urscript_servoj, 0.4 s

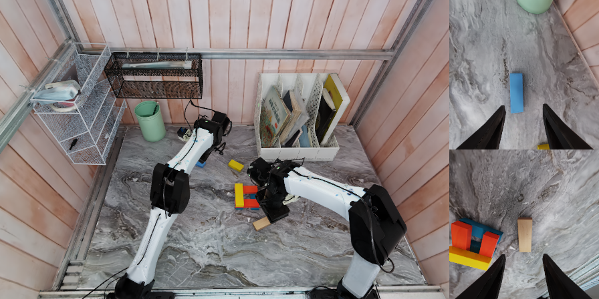R joints 39 103 75 -61 1 104, 257 -100 78, 2 0 -100, -91 -41 -2, 55. L joints -24 150 144 -72 -28 -84, 530 152 72, 36 35 -86, 86 -48 16, 54. Camera -120 60 886, 63 -1 -77, -2 -100 0
servoj([0.6822, 1.8010, 1.3150, -1.0612, 0.0239, 1.8186]) # right
rq_move(99) # right
servoj([-0.4178, 2.6176, 2.5199, -1.2546, -0.4828, -1.4678]) # left
rq_move(101) # left

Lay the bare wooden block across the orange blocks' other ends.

servoj([0.6868, 1.8289, 1.3355, -1.0620, 0.0049, 1.8241]) # right
rq_move(97) # right
servoj([-0.4112, 2.6276, 2.5532, -1.3123, -0.5061, -1.4995]) # left
rq_move(97) # left
